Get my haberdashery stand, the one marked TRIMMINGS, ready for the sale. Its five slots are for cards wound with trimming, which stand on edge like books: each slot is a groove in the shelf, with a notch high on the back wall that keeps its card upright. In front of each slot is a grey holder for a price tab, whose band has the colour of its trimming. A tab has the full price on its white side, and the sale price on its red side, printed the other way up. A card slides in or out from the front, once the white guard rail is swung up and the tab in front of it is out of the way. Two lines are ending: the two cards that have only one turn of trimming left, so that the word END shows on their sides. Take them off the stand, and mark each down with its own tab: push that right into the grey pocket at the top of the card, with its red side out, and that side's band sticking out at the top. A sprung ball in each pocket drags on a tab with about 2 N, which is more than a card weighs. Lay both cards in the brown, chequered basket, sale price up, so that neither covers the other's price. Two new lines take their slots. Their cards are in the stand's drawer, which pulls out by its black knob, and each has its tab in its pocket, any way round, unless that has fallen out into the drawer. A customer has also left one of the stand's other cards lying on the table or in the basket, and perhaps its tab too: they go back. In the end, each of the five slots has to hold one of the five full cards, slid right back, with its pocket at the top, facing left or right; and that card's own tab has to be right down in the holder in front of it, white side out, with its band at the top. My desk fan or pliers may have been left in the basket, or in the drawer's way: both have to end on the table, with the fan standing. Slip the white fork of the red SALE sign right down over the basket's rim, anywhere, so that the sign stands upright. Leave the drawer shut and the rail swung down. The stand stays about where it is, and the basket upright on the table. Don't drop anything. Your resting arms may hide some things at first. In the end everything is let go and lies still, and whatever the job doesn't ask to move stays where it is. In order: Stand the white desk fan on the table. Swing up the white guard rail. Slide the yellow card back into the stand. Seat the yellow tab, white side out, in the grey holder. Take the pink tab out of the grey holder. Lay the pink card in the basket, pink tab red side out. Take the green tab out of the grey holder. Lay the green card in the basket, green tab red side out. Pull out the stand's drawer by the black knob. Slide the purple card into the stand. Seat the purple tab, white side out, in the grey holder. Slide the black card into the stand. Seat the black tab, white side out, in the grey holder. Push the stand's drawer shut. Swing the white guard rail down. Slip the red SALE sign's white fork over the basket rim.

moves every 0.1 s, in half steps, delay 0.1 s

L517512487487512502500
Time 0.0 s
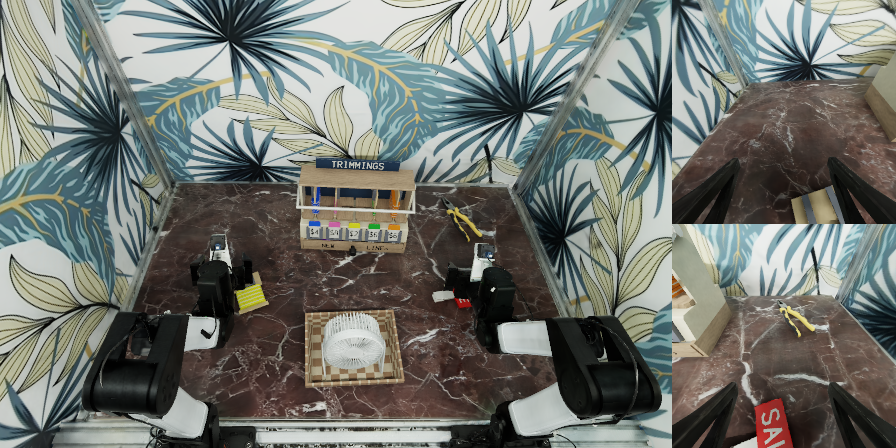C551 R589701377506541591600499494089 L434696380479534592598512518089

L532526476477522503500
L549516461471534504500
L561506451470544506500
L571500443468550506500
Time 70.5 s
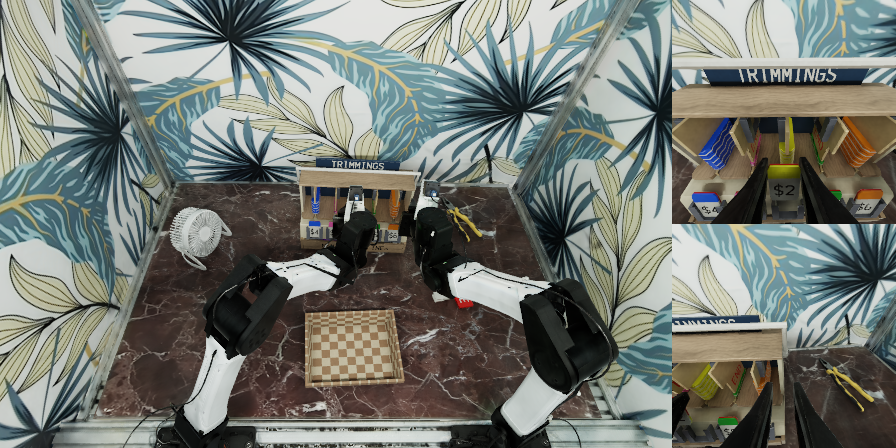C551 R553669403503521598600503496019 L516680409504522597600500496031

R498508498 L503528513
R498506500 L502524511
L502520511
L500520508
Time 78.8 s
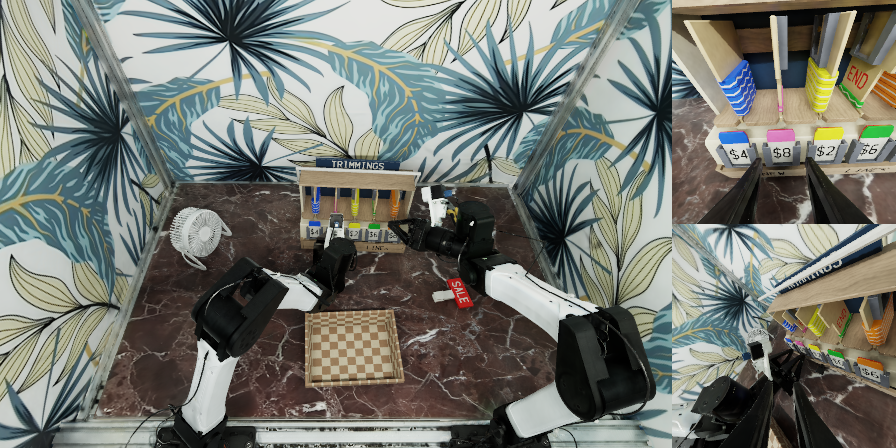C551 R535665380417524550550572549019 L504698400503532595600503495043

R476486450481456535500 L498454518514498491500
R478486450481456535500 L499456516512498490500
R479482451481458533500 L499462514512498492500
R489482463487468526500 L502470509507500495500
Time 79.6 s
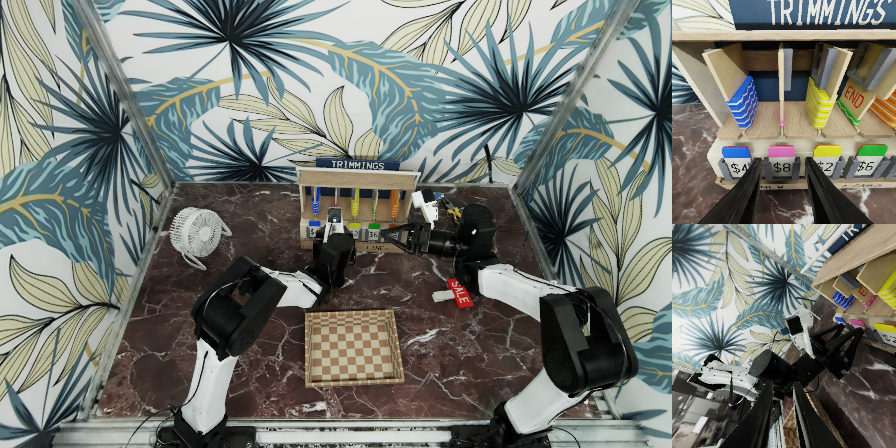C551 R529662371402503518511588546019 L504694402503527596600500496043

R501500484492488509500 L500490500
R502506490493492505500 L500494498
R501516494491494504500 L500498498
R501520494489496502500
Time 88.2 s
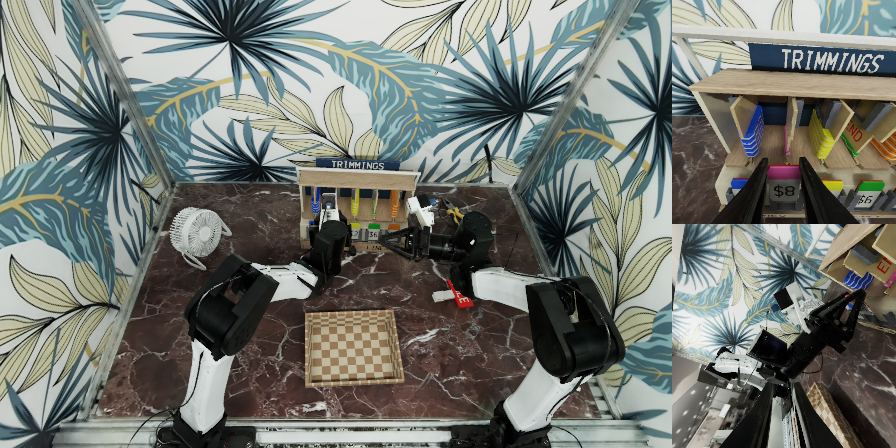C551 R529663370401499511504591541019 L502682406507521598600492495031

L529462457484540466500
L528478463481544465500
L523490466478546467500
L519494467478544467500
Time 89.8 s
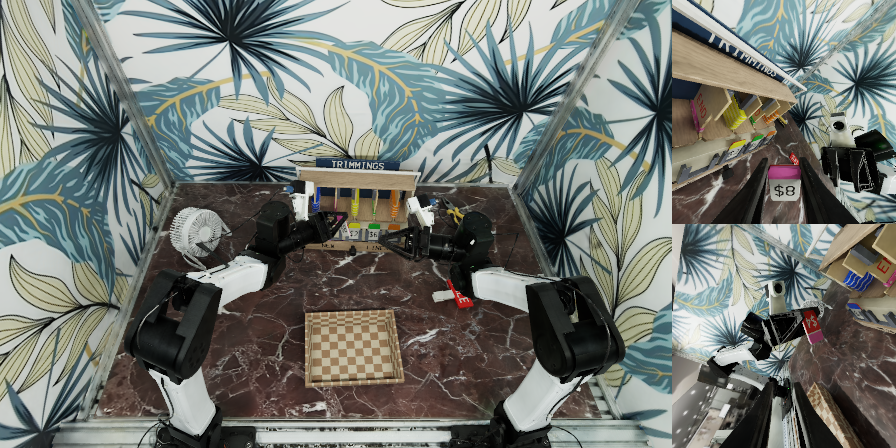C551 R529663370401499511504591541019 L508665390583511555543425450031

L512476462485546464500
R488504508502502500500 L512480464484544466500
R477508514502504500500 L510476463486544467500
R464508517 L509474467490538471500
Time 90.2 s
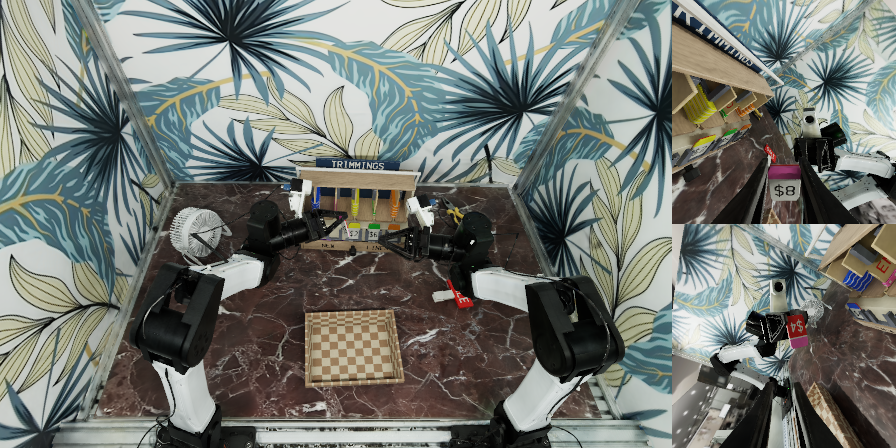C551 R529664370401500512504591541019 L509663386592501540522416451031

R458500516 L506478473493532476500
R458488516508502502500 L504480478495526483500
R466482517508504502500 L503480486497520485500
R472484517508504502500 L502482490498516487500
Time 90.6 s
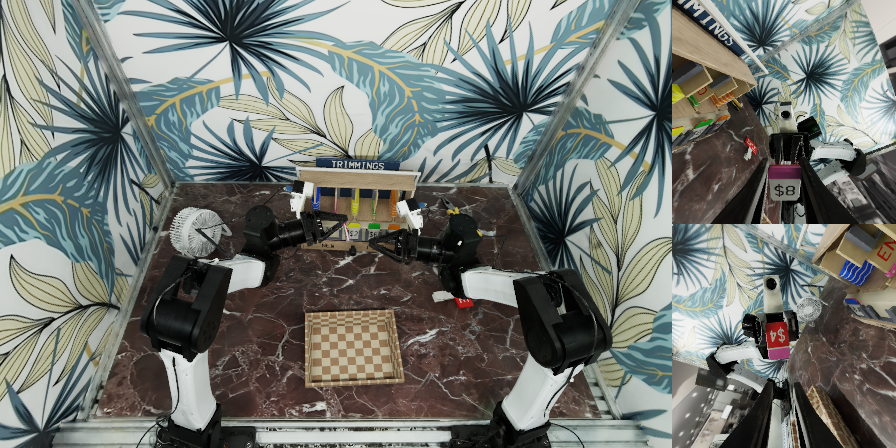C551 R523668371401501511505592539019 L509661383596492526505411454031

R481486514506504501500 L501486496502510492500
R482486510506502501525 L500494502501506494500
R478486508506500501525 L500500508
R474484505506498501513 L502506513499502496500
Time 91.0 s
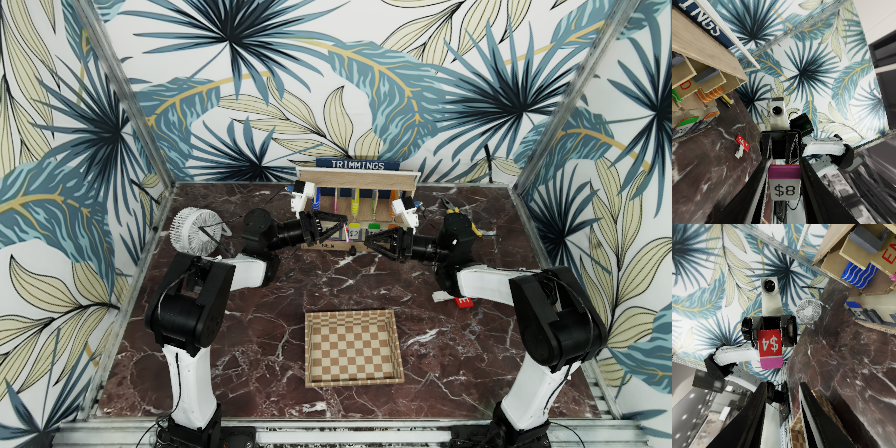C551 R521668372401501512506592539037 L509660381597488521498411455031

R473484505 L501510515496502497500
R481484504 L500506512
R487486505 L500500510
R490486508 L500498508
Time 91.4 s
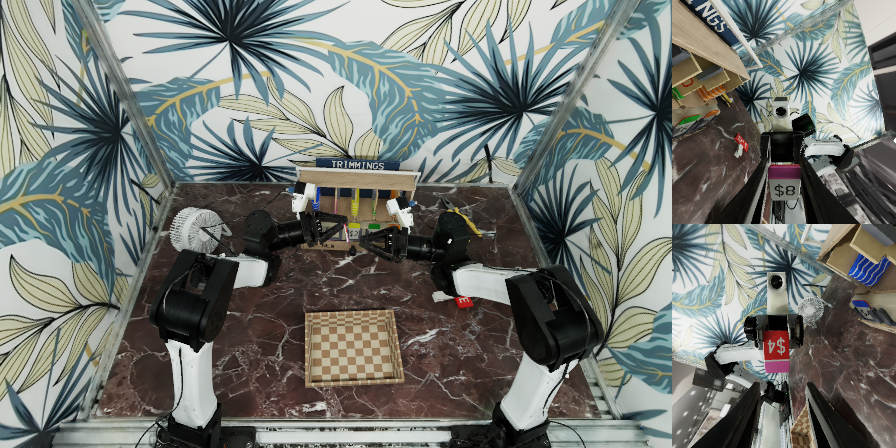C551 R519668371401501511505592540044 L510662382597487520497410457031

R492486509 L500498508
R493486507 L500500508
R493486507 L500500508
R493486505 L501502506
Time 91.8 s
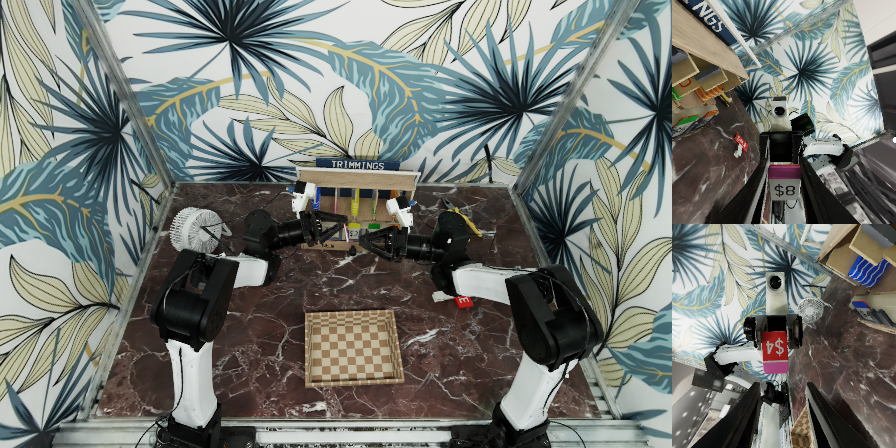C551 R518667372401501511505591540044 L510661382597487520496410457031

R495492503 L499502504
R498496502
hold
hold
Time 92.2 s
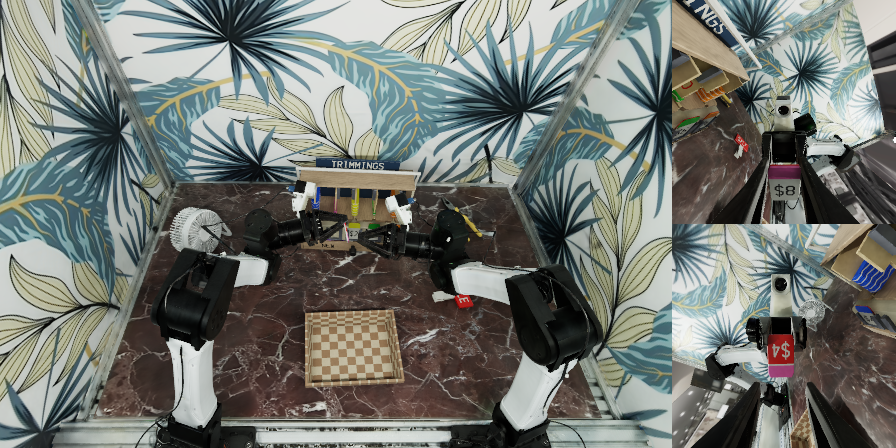C551 R517666372401500511505591542044 L510661383597487520496410457031

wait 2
R496498501
R490498500
R480498500502500502500
R474502499499498504500
R478502499
R482498500
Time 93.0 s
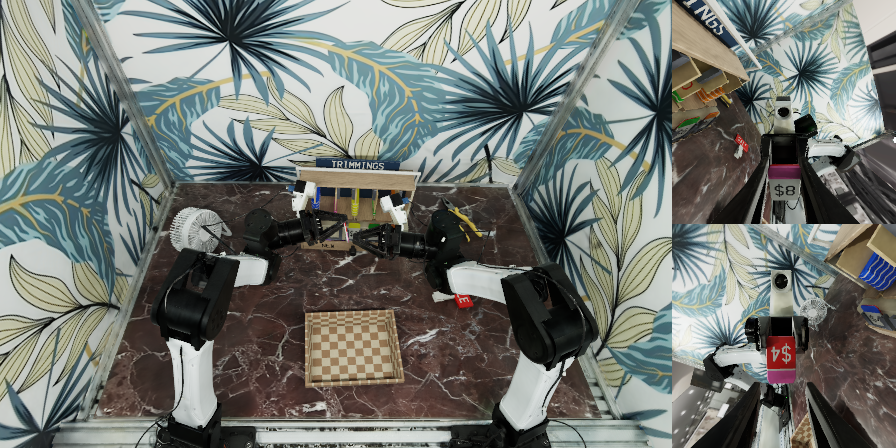C551 R514667372401500510504591542044 L510661383597487520496410457031

R485490501
R485488501503500505500
R486492499
R486496499502498502500
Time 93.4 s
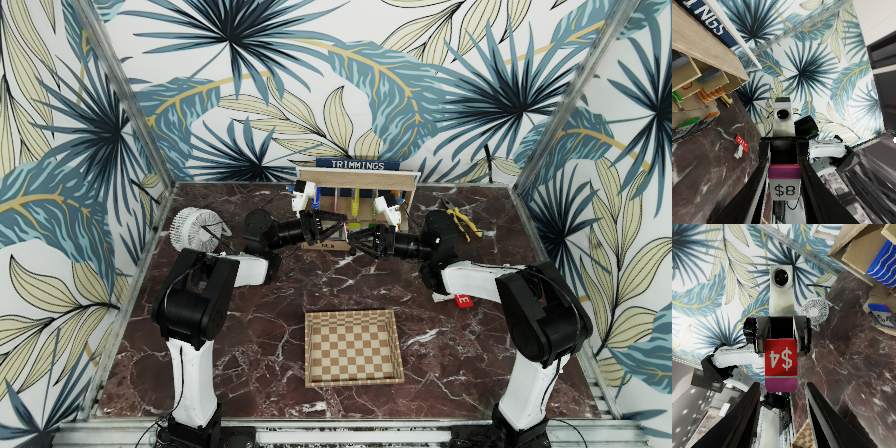C551 R511666372400499509503591542044 L510661383597487520496410457031

R486498497
R490494498
R496496499
hold
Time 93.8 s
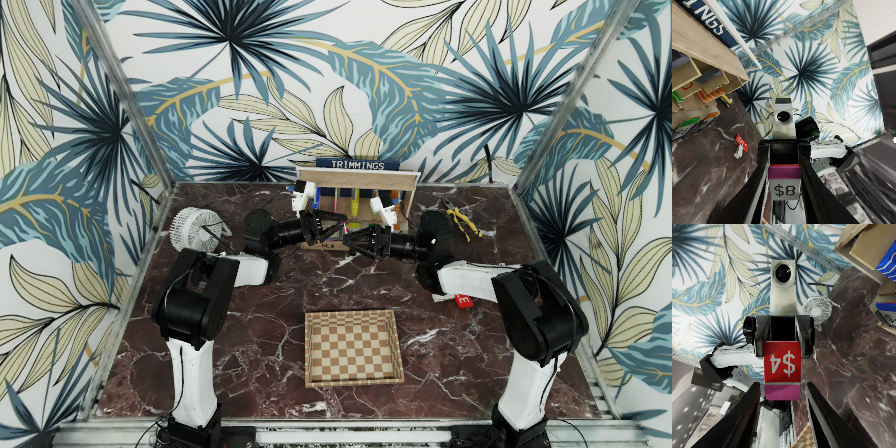C551 R509666371400499509503591542044 L510661383597487520496410457031

hold
hold
R500498500500500502479
R500498502500500502479
R500498500500500502489
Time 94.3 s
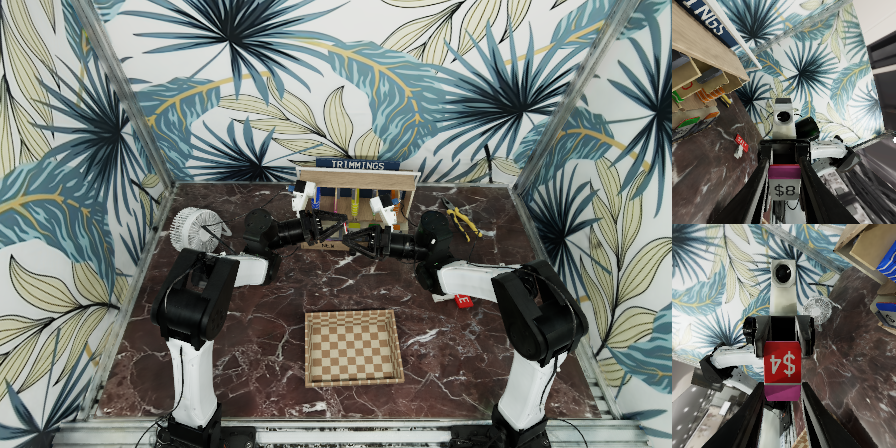C551 R509666371400499509502591542031 L510661383597487520496410457031

R500498500500500502493
R500498500500500502493
R500498500502500500493
R502496500
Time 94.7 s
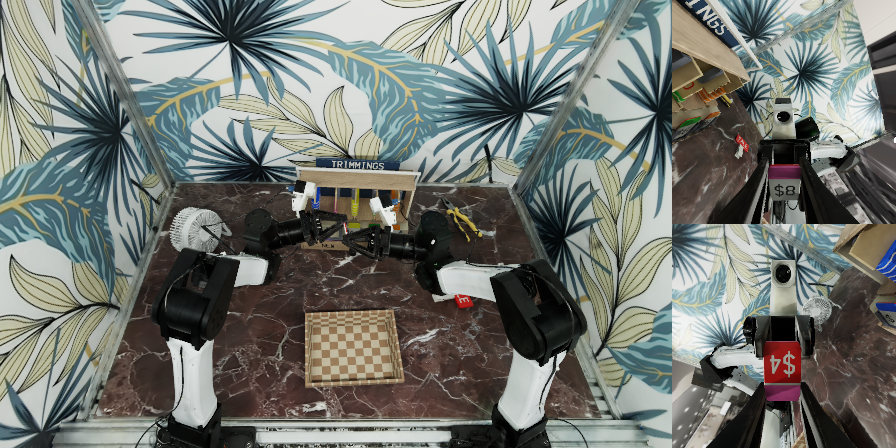C551 R509667371400498509502591542031 L510662383597487520497410457031

hold
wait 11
L500500500500500500514
L500500500500500500514
L500498500500500500509
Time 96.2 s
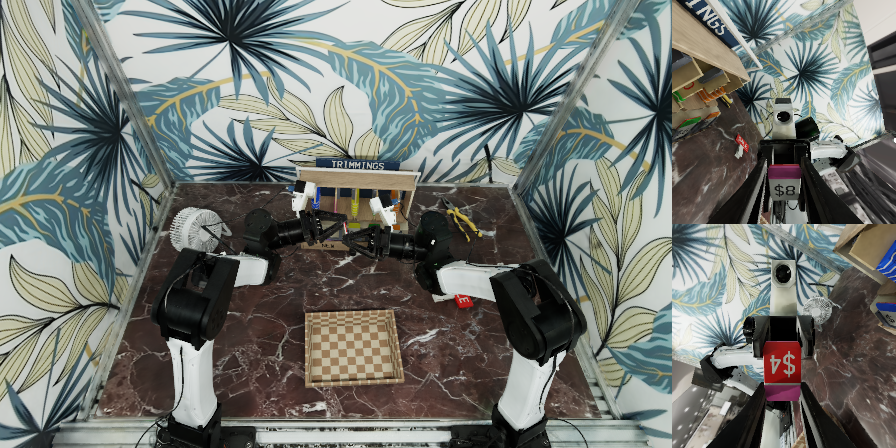C551 R509667371400498509502591542031 L510662383597487520497410457039

hold
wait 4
R511500498496498499490 L490506500
R523502499492496498490 L478512498502500502500
R531502500476498497490 L470524506503490513500
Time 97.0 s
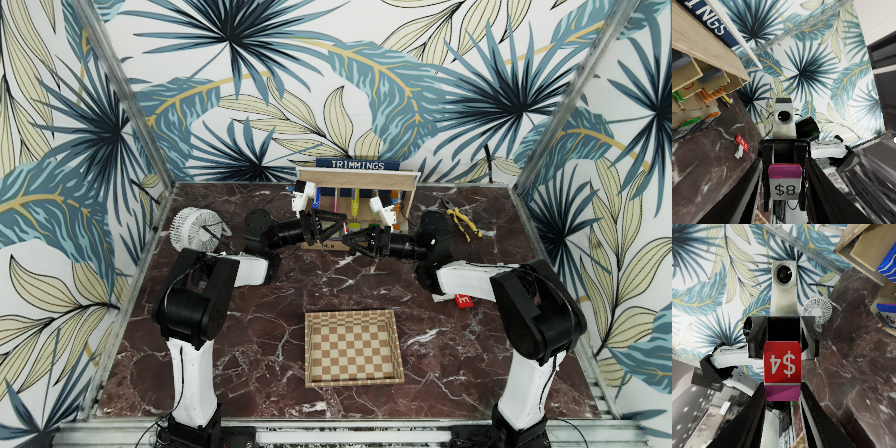C551 R509666371400498509502590543031 L509661383597487520497410456043

R536502503460500494490 L464538517504478521500
R531494500446500493490 L472540519506470530500
R524492495438500491490 L482534519511466537500
R517488495434500493490 L487532524512460539500
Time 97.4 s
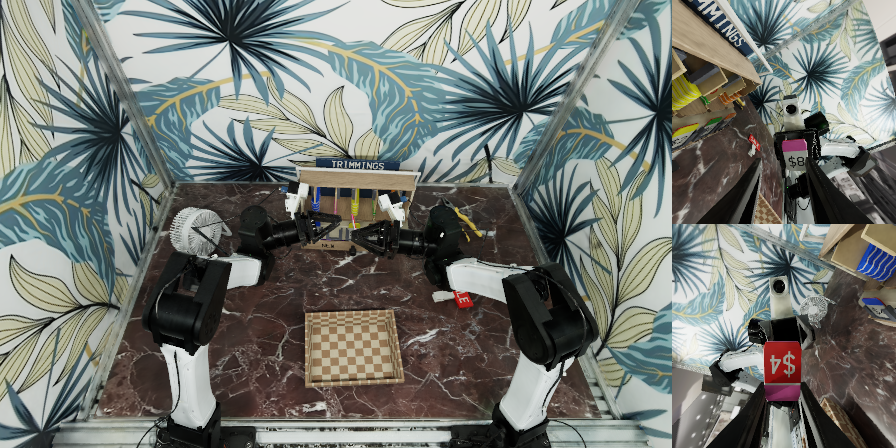C551 R514664373401501510504595529031 L506664385596494527508412453043

R517488495432500492490 L487538526512458543500
R517490497430500492490 L486542528510454541479
R519494496431502490490 L488542528510454541479
R520494494429502489490 L486536528512454541488
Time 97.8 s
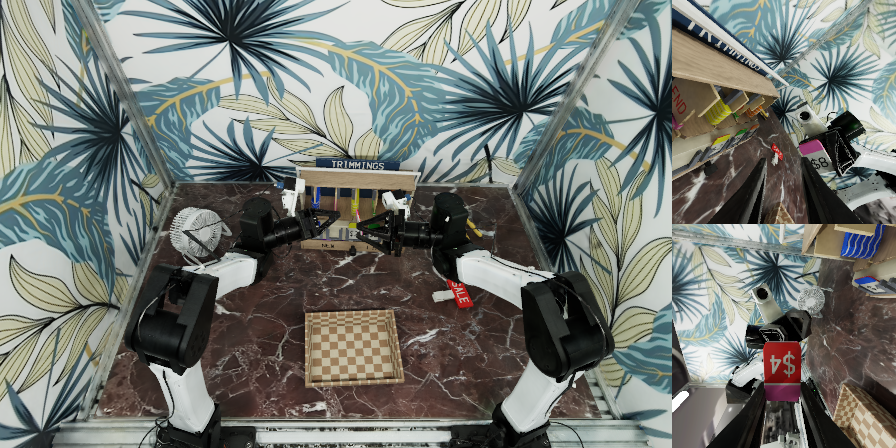C551 R517659374401508510508600500031 L504665389588508547535422448024

R520492492428502491490 L482532527512454541500
R520492492428500491490 L480528527514454542500
R518492490428500491490 L478524526514456542500
R519492488428500491490 L479520524516456540500
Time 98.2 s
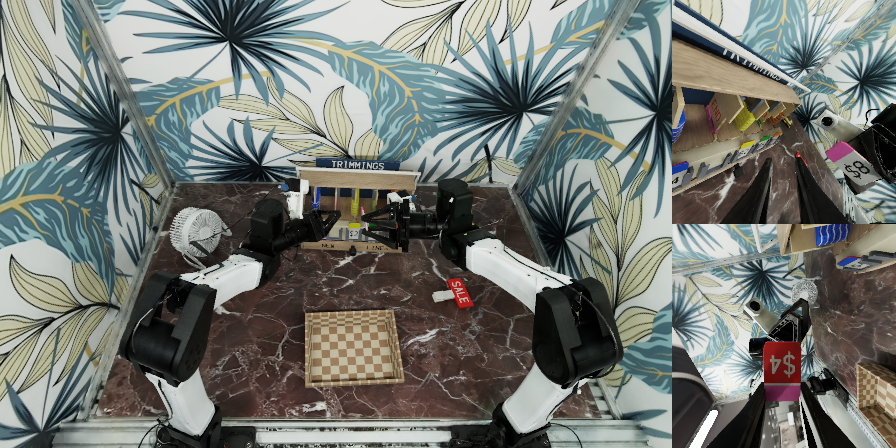C551 R519655375401513510511596475031 L504668392576518562555433451023

R519492486428500491490 L478516526516456540500
R520492484428500493490 L479508524518454540500
R520492484426500493490 L476504526519454539500
R517496485424500493490 L476496528521454539500
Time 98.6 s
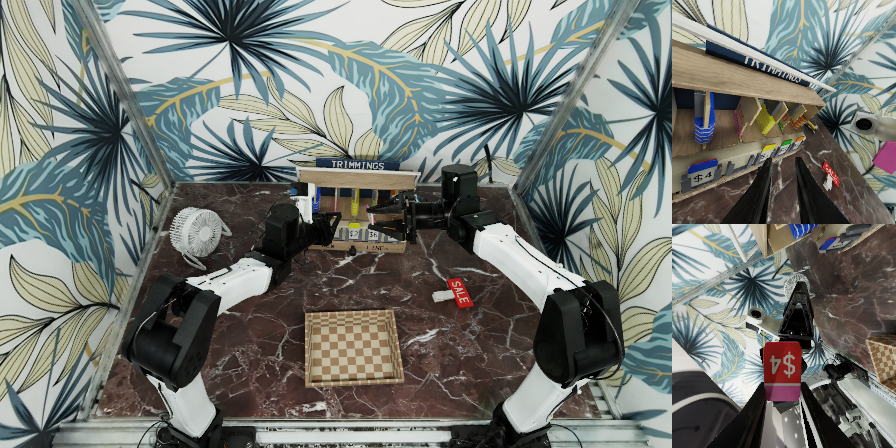C551 R522650375402519507513586450031 L504672395559526576575449459023

R517500487424500493490 L474494529521454539500
R517512489420500492490 L474498529521454539500
R517522489416500491490 L476510528517454538500
R517520489416500491490 L476522526514454540500
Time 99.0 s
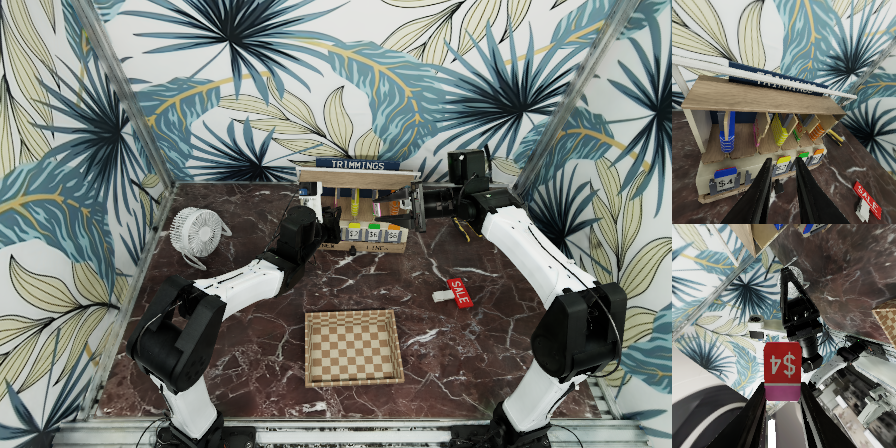C551 R525643376403523503514568428031 L503670398537525589591469471023

R517514487416500491490 L478522526514454540500
R518512483418500491490 L481514525517456538500
R519512477416500491490 L483508525519458537500
R513516484432500494490 L487508526516466530500
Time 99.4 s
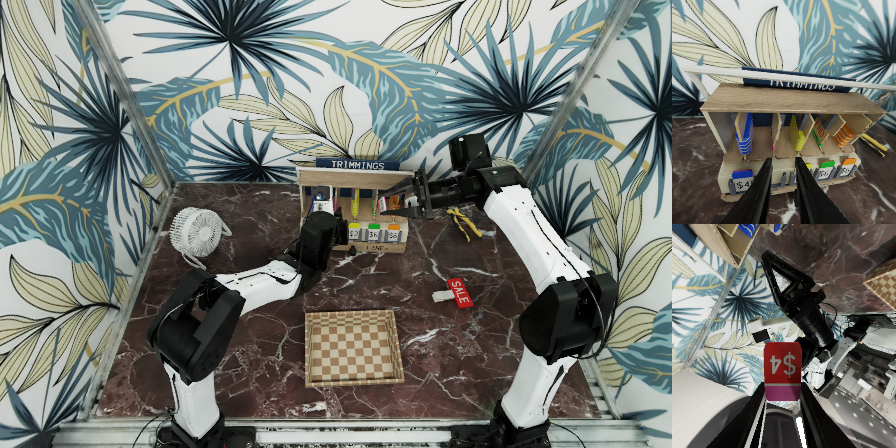C551 R527639377404528498515545412031 L503673401516523596598489486023

R508518491447498497490 L488510526512472523500
R505520497461498500490 L493510525509480516500
R502520500469498502490 L494506519506484511500
R502522498475498503490 L497508516503490507500
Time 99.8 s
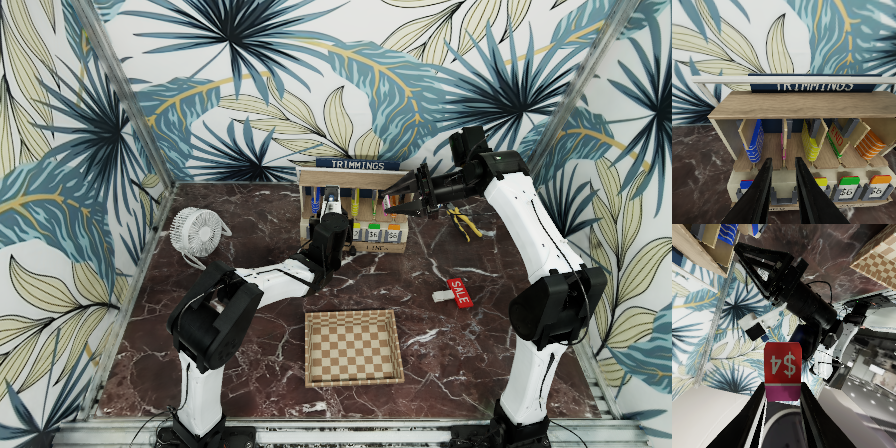C551 R528638377404529495515534407031 L503674405505520598600498495023

R500522498479498504490 L501508515502494502500
R498522500481498504490 L503512517
R498522500481498502490 L502516519498498500500
R498522500481498502490 L501516516
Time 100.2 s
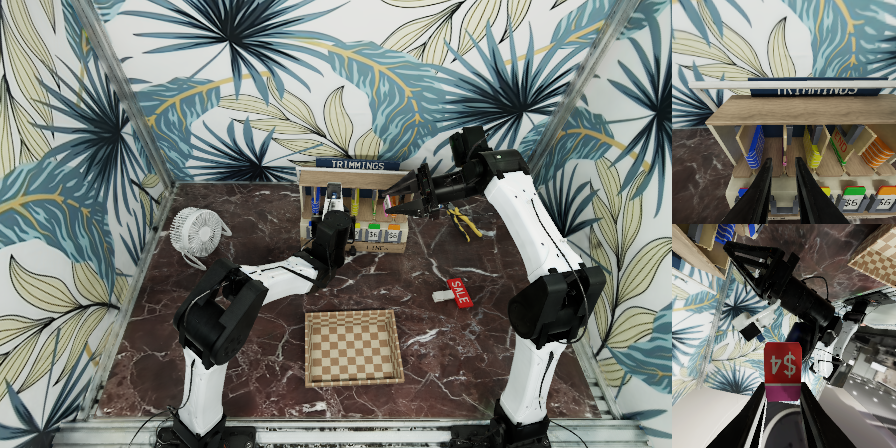C551 R529638377404529495515532406031 L504674407503519598600499497023

R500522502481498502490 L500516510
R500516502485500501490 L499516506
R500506500492500500490 L499520504
R501498496 L497520504
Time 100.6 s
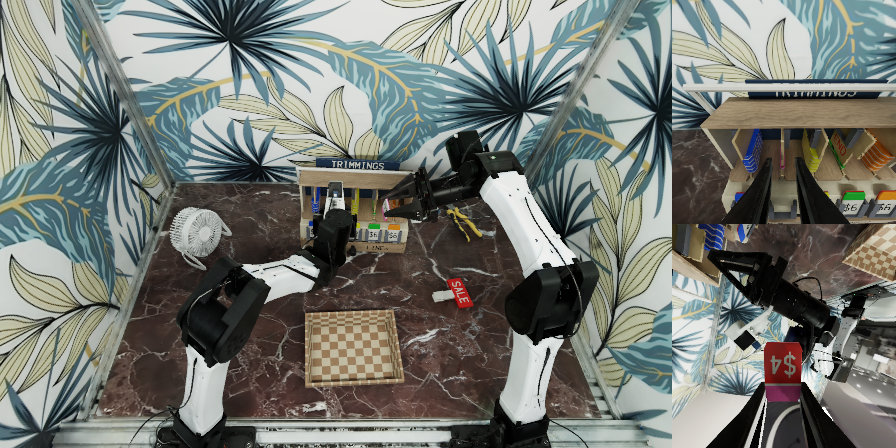C551 R528641377404528492515524404031 L504674408504518598600499497023

R501496496 L497518504
L497516504
L497512504
L498506502
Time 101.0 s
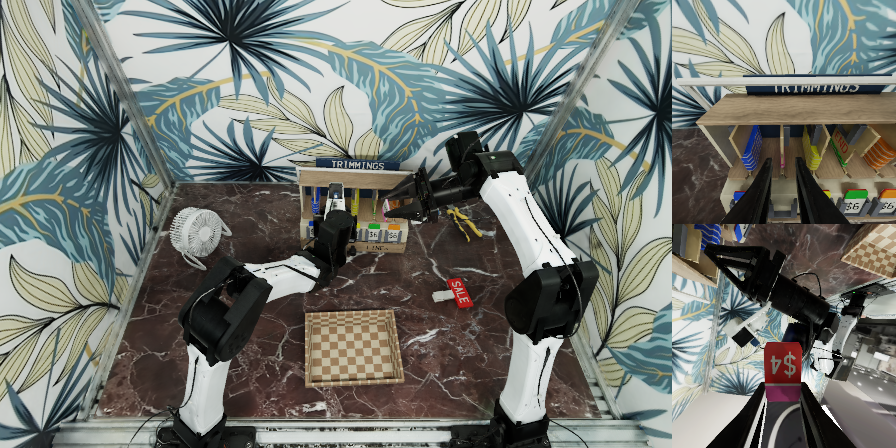C551 R528641377404528491515523404031 L505676408503519598600500497023

hold
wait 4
L499500504
L500502508
L501504516
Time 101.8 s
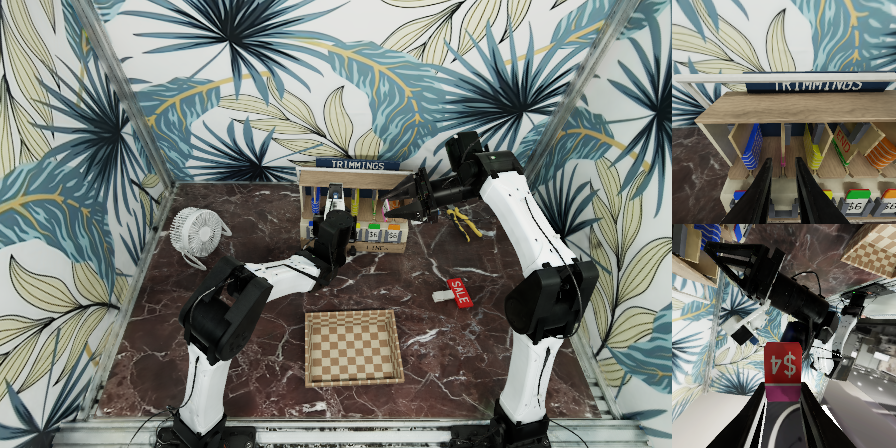C551 R528641377404528491515523404031 L504676409503520598600500497023

L500508520
L500510518
L501508515498500502500
L503506515
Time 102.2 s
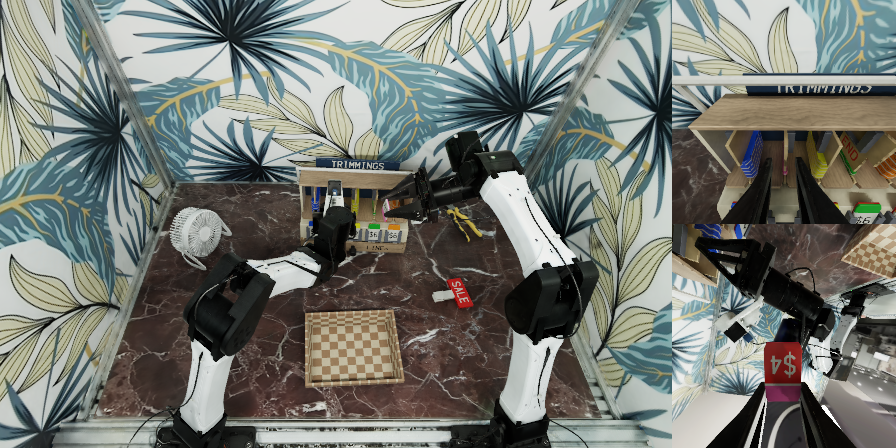C551 R528641377404528491515524404031 L504677412502519598600500498023

L503506515
L502508513
L500510510
L502508511500500502500
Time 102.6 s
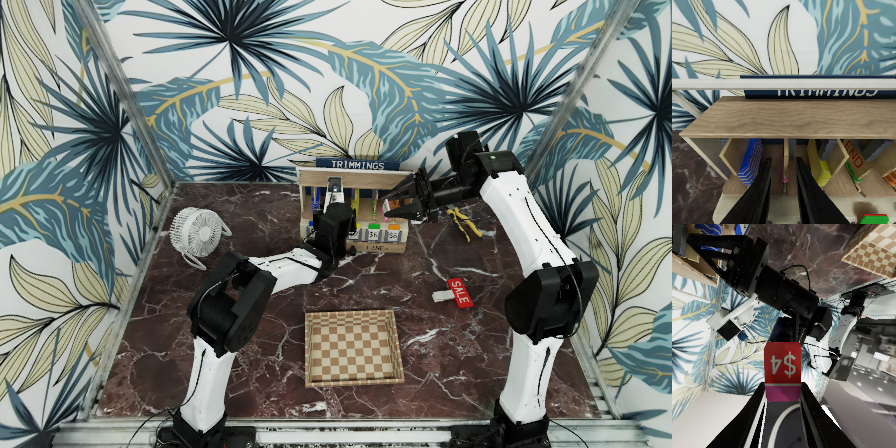C551 R528641377404528491515524404031 L504677414501520598600500499023

L503504507
L503502505
hold
hold
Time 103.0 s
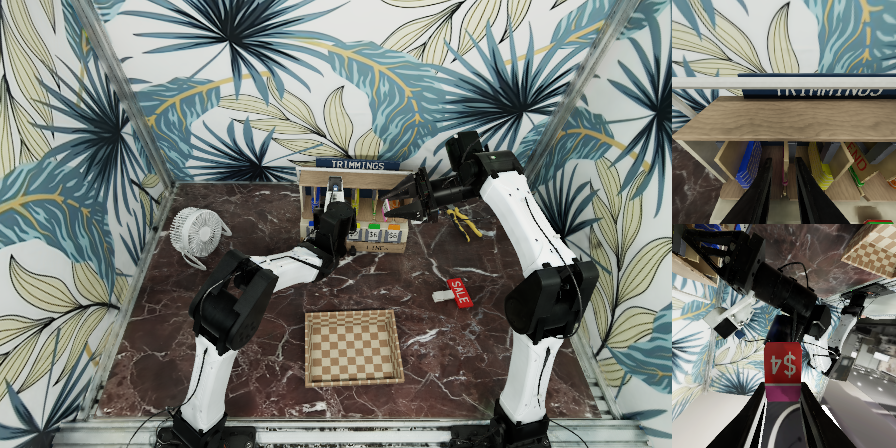C551 R528641377404528491515524404031 L504677415501520598600500499023

L500504500
L500506500
L500504500
L500504500
hold
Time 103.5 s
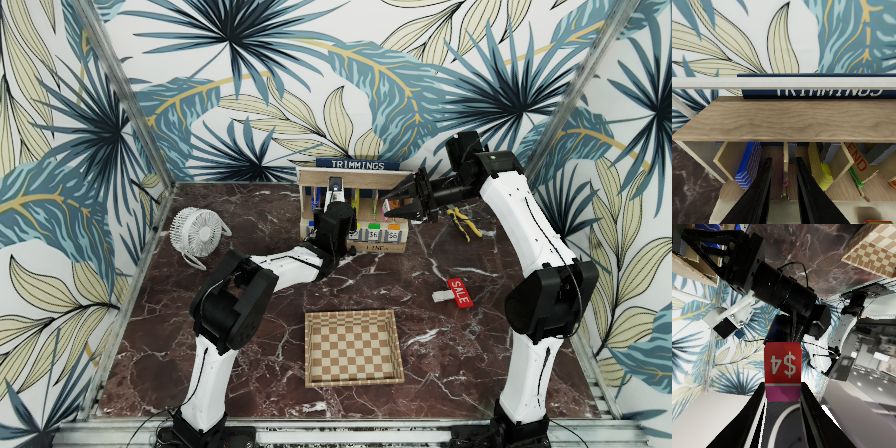C551 R528641377404528491515524404031 L504677415501520598600500499023

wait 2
L500502498500500500495
L500502500500500500495
L500502500500500500495
L500500500500500500495
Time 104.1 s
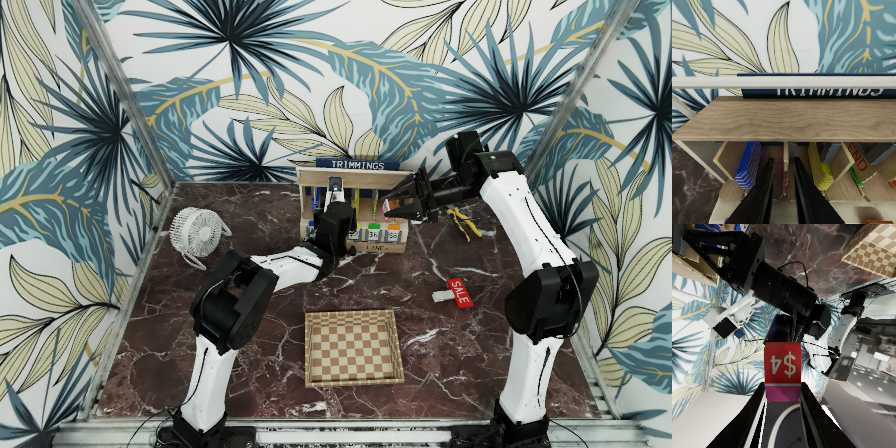C551 R528641377404528491515524404031 L504678415501520598600500499017

L500500498500500500495
L500500498500500500495
L500500500500500500495
L500500500500500500495
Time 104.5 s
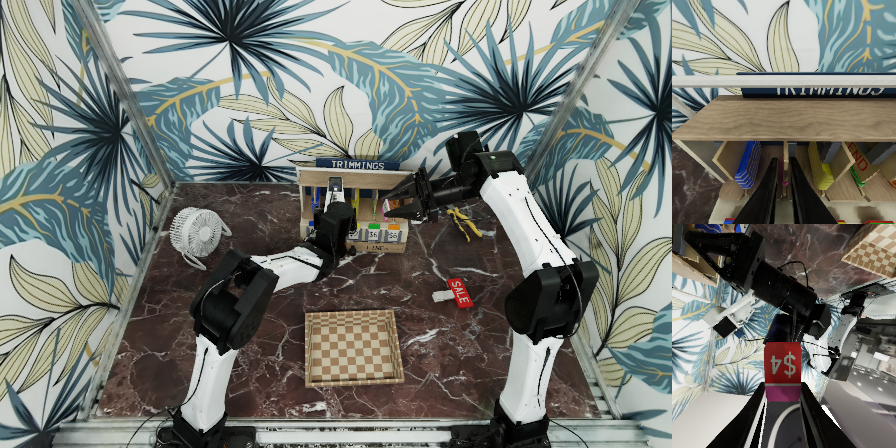C551 R528641377404528491515524404031 L504678415501520598600500499010

L500500500500500500495
L500500500500500500495
hold
hold
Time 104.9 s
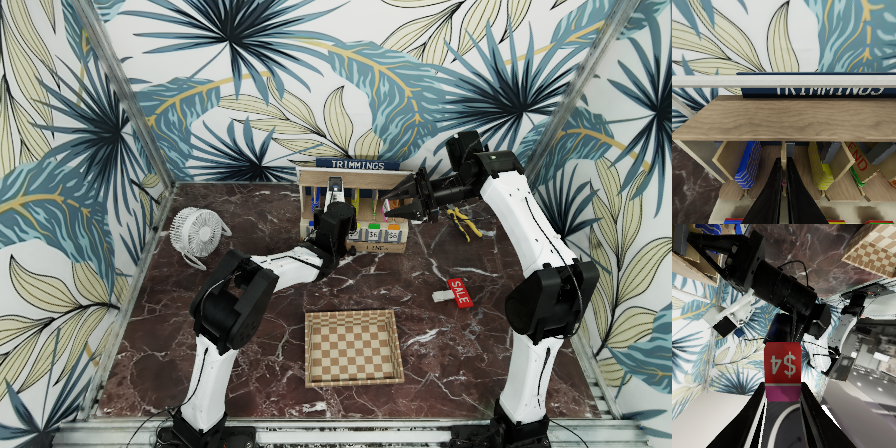C551 R528641377404527492515524404031 L504678415501520598600500499004

hold
L500500500500500500508
hold
L499498496
L500496492
L498494481
L497492473502498500500
L497492456
L493494445
L491494435
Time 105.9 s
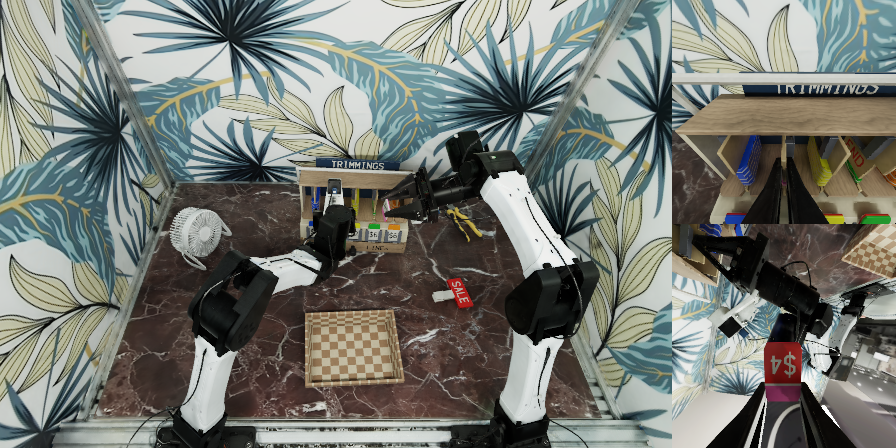C551 R528641377404528492515524404031 L503678412502518598600499498004

L494494431
L493496433
L492496439
L492494449
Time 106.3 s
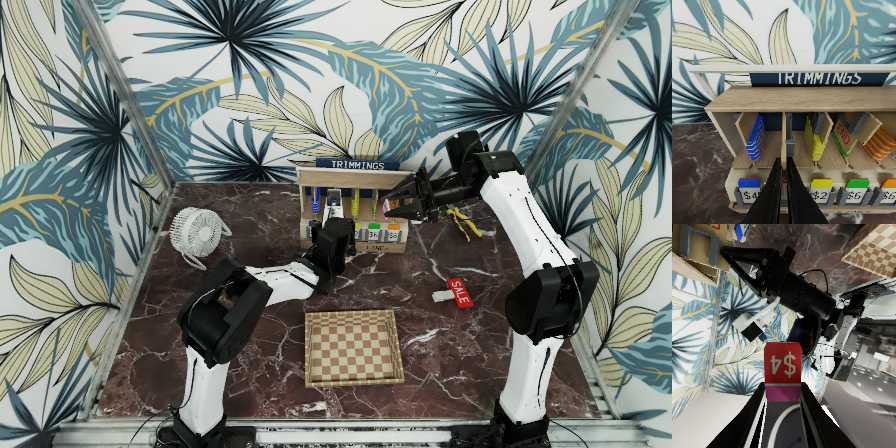C551 R528641377404528492515524404031 L503678404502519598600500498004

L493494456
L494494462498496500500
L495494464
L495494466
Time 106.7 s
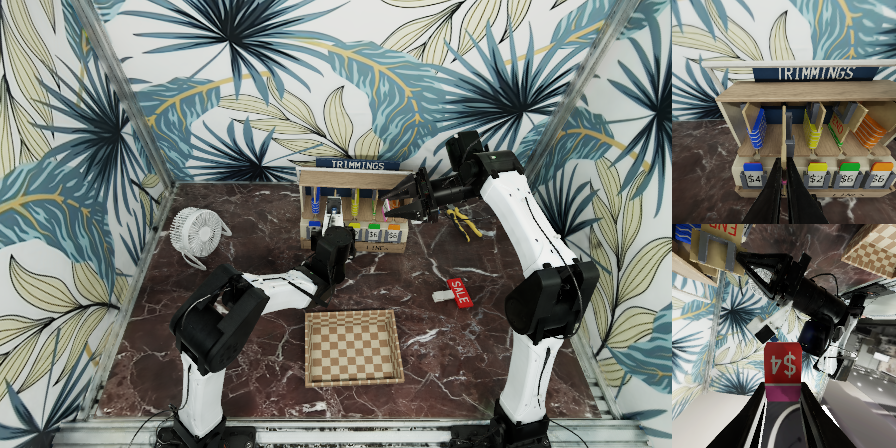C551 R528641377404528492515524404031 L503678399502519598600500498004

L494494470
L494494470
L496496471496498499500
L495496474
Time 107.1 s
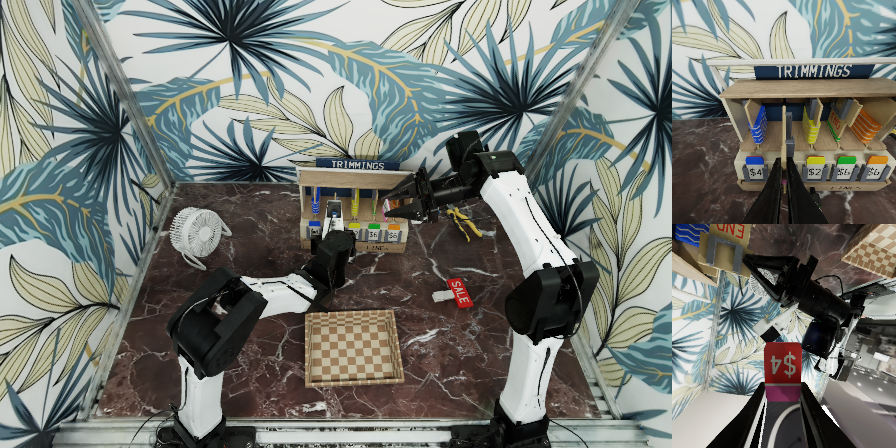C551 R528641377404528492515524404031 L503678397502519598600501498004

L496496479
L495496483
L497496483
L497496483
L497496483
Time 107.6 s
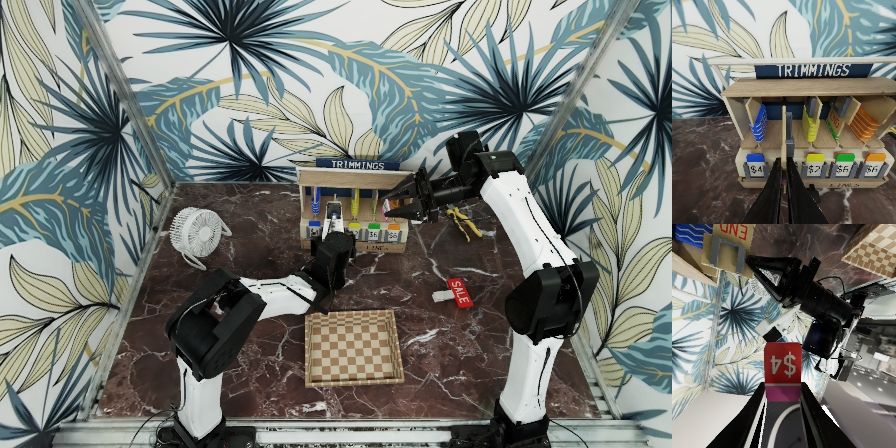C551 R528641377404528492515524404031 L503678396502519598600501498004

L497496487
L497496493
L496496497
L498496500
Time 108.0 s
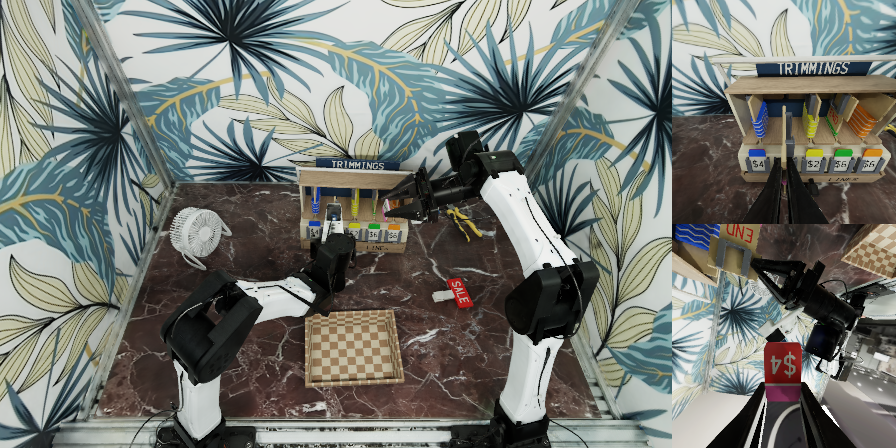C551 R528641377404528492515524404031 L503678394501521598600501499004

hold
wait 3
L494490489502496498490
L486484477502492500496
L492468451511486498497
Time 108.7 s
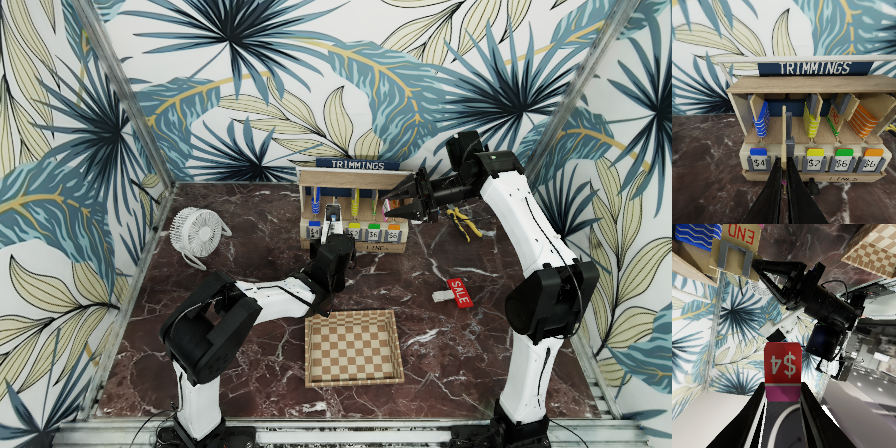C551 R528641377404528492515524404031 L502678393500521598600501500004

L499454436517480497497
L500458449517482495497
R491504504505500503490 L516462452522478494497
R484508507509498504490 L526468454524472495497
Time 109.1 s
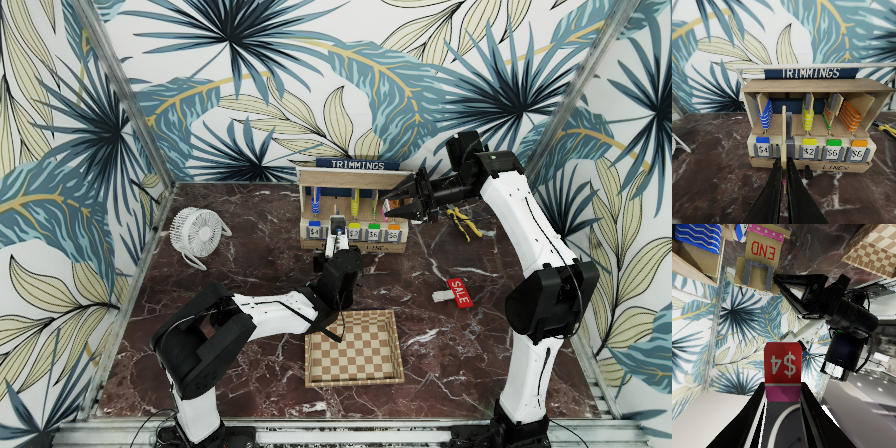C551 R528641377404527492515525404031 L504673382494515599600501506004

R482512509511498504490 L530476455523472497497
R478522506509498504490 L550494463520478502497
R476530499505496503490 L549496481518480502497
R475530495504496503490 L549490492516482499497
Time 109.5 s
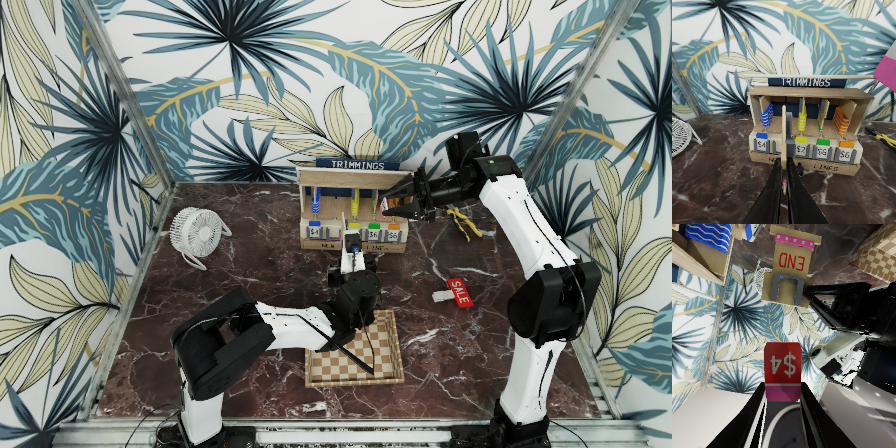C551 R527642378404526494514529405031 L511672375486507599599501514004

R478526498504496503490 L542488494513486498497
R484524499 L537488499510492500497
R490522498 L532496504506496499497
R493520496500498500490 L529502508
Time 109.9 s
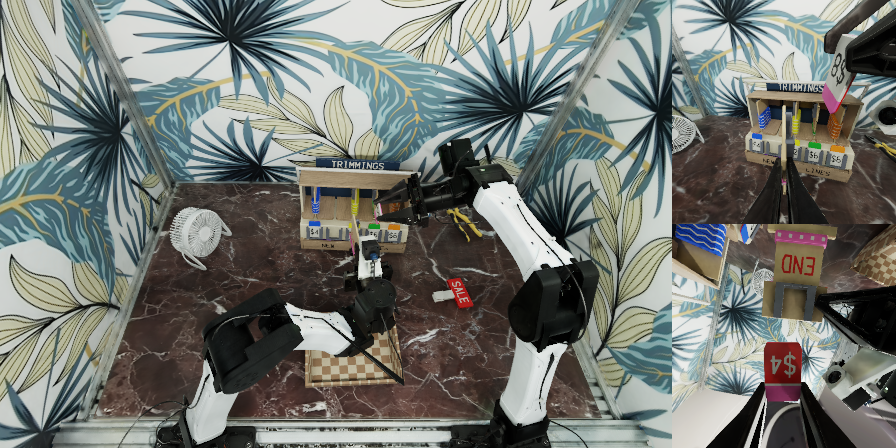C551 R525647378404526493515530406031 L518671373480501598598499520004

R493518494 L529506508504500503497
R493516494498498500490 L531508508
R493520493 L533510507
R493522493494496499490 L527510508
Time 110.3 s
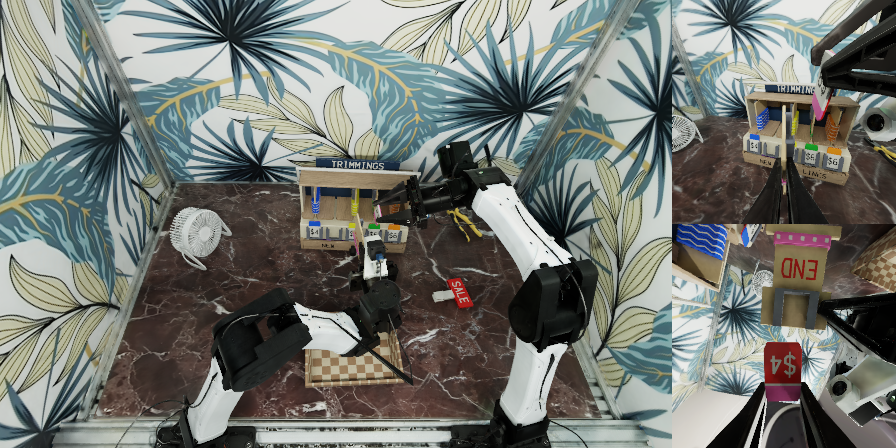C551 R525648379404526493515530406031 L520671373478500598598499522004

R494524491492496498490 L521506506
R494520491494496499490 L515506507
R493520493 L515508507
R493518494 L517508508
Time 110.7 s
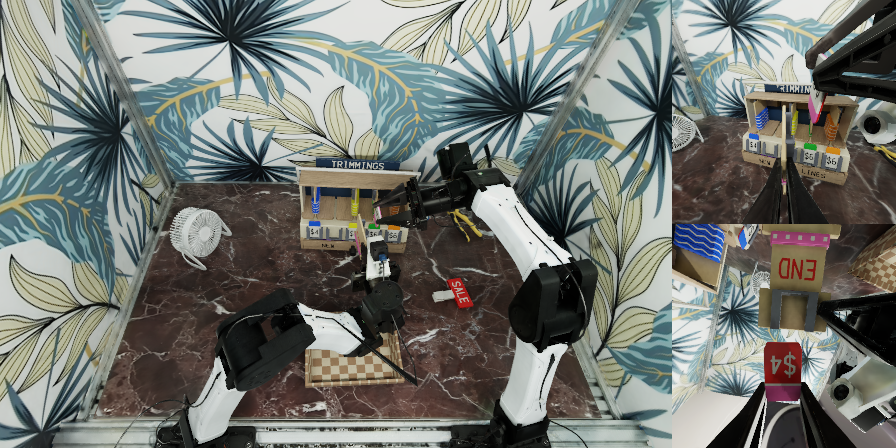C551 R525649378404526493515529406031 L520671373478499598598499522004

R493518494 L517508508
R493518493 L513508507
R493518494 L509504504
R493518494 L506500501
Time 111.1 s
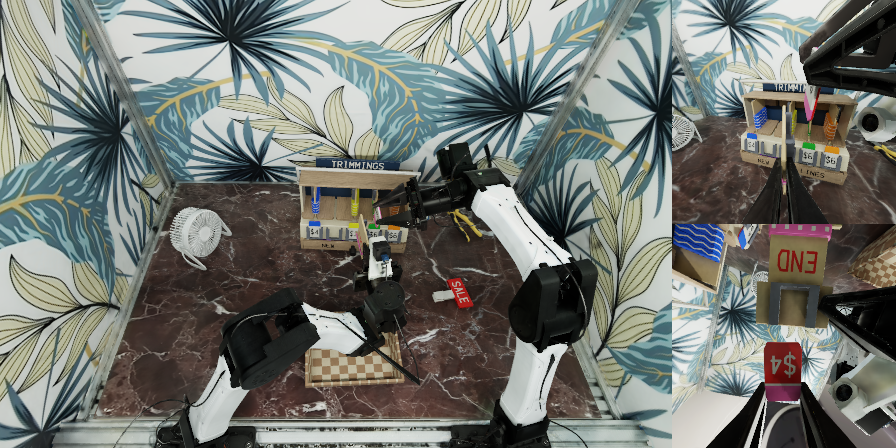C551 R525649378404526492515530406031 L522672374478499598598500522004

R495518497 L506498501
R496516499 L506498501
R498512502 L504500501
R500508502
